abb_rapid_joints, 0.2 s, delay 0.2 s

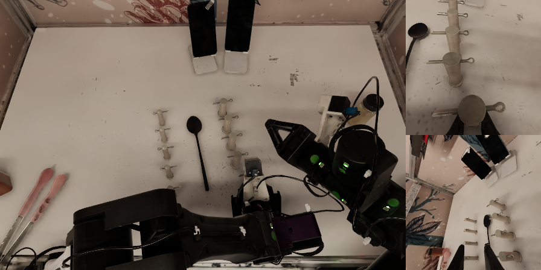R joints 35 57 22 18 0 58, 280 -107 190, 78 55 -31, 9 -59 -80, 24. L joints -79 123 73 -22 -55 -77, 215 -78 38, 83 0 -56, 7 -99 11, 19. Camera 9 30 700, 44 1 -90, 1 -100 -1
T_ROB_R: MoveAbsJ [34.9,57.4,22.2,17.8,0.3,57.7], vmax, fine, tool0;
T_ROB_R: g_MoveTo 24.4;
T_ROB_L: MoveAbsJ [-78.8,123.3,72.9,-22.0,-54.5,-77.2], vmax, fine, tool0;
T_ROB_L: g_MoveTo 19.0;

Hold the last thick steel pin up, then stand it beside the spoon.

T_ROB_R: g_MoveTo 24.6;
T_ROB_L: MoveAbsJ [-79.0,125.6,72.0,-25.5,-58.0,-78.4], vmax, fine, tool0;
T_ROB_L: g_MoveTo 0.0;
